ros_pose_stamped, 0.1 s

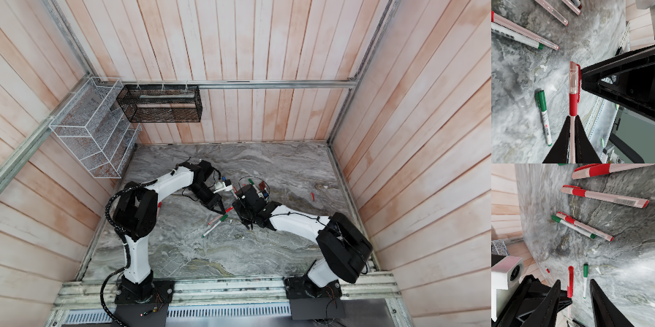R 287 -32 91, 50 44 -74, -57 -47 -67, 42. L 270 31 86, -38 -60 -71, -55 -47 69, 8. Camera -122 -56 889, 63 -2 -78, -3 -100 0
right_pose: {position: {x: 0.2872, y: -0.0321, z: 0.0906}, orientation: {x: -0.846, y: 0.395, z: -0.143, w: 0.329}}
right_gripper: {position: 0.0417}
left_pose: {position: {x: 0.2704, y: 0.0313, z: 0.0865}, orientation: {x: 0.854, y: -0.352, z: -0.068, w: 0.377}}
left_gripper: {position: 0.0075}

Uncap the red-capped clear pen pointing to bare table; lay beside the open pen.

right_pose: {position: {x: 0.2971, y: -0.0283, z: 0.0921}, orientation: {x: -0.838, y: 0.397, z: -0.158, w: 0.340}}
right_gripper: {position: 0.0419}
left_pose: {position: {x: 0.2705, y: 0.0283, z: 0.0904}, orientation: {x: 0.849, y: -0.352, z: -0.066, w: 0.388}}
left_gripper: {position: 0.0000}
